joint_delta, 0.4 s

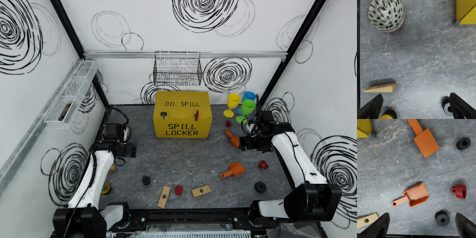R joints -2 79 73 -69 -1 0, 283 -305 190, 25 1 -97, -1 -100 -2, 91. L joints 2 67 56 -51 -2 3, 282 321 172, 45 6 -89, -1 -100 -7, 91. Camera -119 63 901, 64 -2 -77, -1 -100 1

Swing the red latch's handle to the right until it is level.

R508525551430506493500 L533572622323525525500
